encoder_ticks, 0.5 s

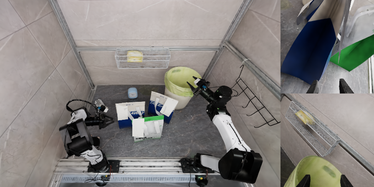R joints -8 71 58 22 -42 -32, 396 -250 403, 82 56 11, 39 -69 61, 44. L joints 28 93 57 -79 64 93, 257 269 154, 26 -89 -38, -83 -41 39, 31. Camera -122 62 887, 65 1 -76, 0 -100 -1
1952,2852,2705,2296,1565,1682,44,2369,3109,2694,1150,2779,3104,31

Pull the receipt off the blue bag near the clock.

1948,2857,2718,2253,1536,1666,41,2371,3112,2705,1049,2824,3177,30
